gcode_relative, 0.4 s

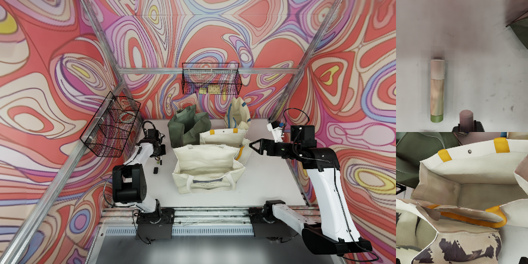R 234 -209 349, 57 54 -62, 24 -83 -50, 92. L 352 322 96, 36 3 -93, 14 -99 2, 9. Camera -124 67 893, 63 1 -77, 0 -100 -1

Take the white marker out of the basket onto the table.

T2 G91 G1 X5.3 Y-3.0 Z-37.9 A-0.2 B1.5 C0.4 S1.3
